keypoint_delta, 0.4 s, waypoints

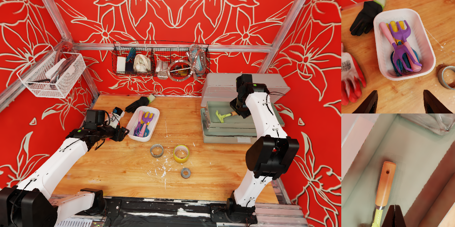R 359 580 502, 31 89 33, 50 14 -85, 0. L -253 631 432, 32 72 61, 89 -1 -45, 60. Camera 794, 0 76 65, 100 1 0

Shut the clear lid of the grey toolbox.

R506476484507493509518485518 L502501501497499501506499498
